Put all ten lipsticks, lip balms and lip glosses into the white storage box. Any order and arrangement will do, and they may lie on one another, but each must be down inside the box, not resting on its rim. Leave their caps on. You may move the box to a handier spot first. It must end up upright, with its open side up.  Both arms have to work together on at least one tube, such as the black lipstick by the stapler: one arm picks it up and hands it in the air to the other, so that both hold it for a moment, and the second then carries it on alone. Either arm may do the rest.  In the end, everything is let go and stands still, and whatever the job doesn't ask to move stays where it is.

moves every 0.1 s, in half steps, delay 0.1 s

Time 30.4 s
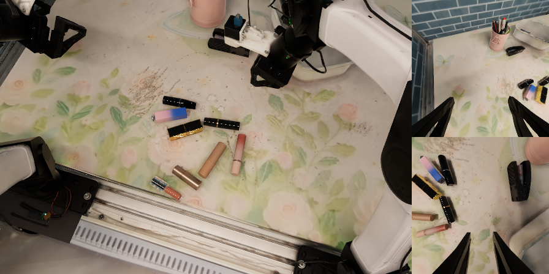C566 R522655349468594515539499592039 L431630366547563562581498441092

R416530400503454518500
R447510443505472515500
R470490469504486513500
R482474489506492513500
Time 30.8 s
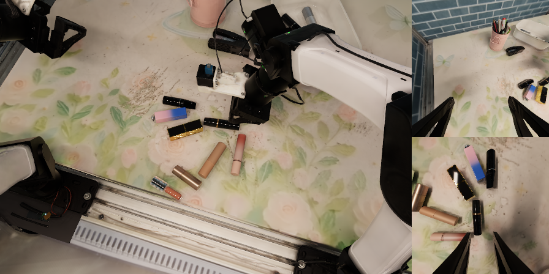C566 R512663335463593505518502598039 L431630366547563562581498441092

R485472486503494511500
R488474483501496510500
R489476478498496509500
R490480480498496507500
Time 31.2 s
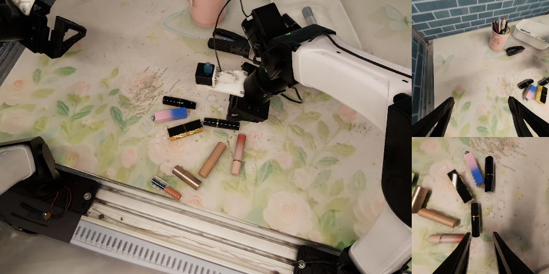C566 R510661336460591508516499599039 L431630366547563562581498441092

R493492483497496505500
R497502484
R501506489
R503502495
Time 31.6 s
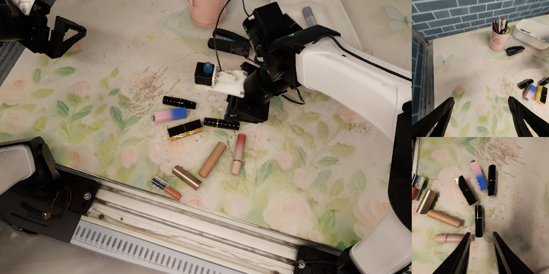C566 R509659335457590507515499599039 L431630366547563562581498441092

hold
hold
hold
hold
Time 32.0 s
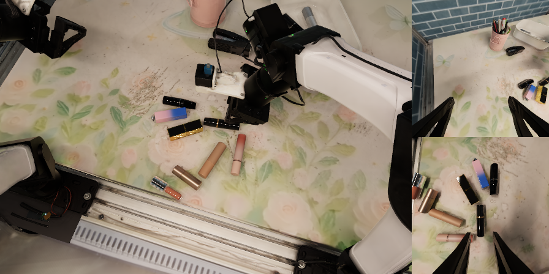C566 R509660334457590506514500599039 L431630366547563562581498441092

R486516496499502498500
R472532492
R474556491
R484574501
R497576511499508498500
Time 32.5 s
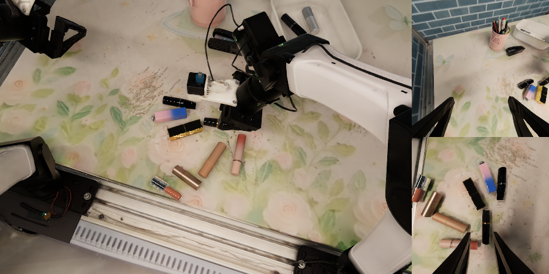C566 R505663331457590504512501599039 L431630366547563562581498441092

R499570517501508498500
R499550519504506499500
R499538519504506499500
R501534516501506498500
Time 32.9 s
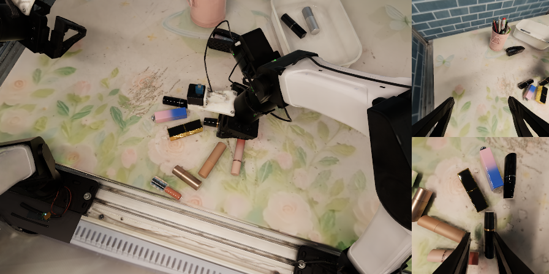C566 R505670331457590505512501599039 L431630366547563562581498441092

R503538511499506496500
R505540509499506496500
R506540507499506496500
R504534507499506496500
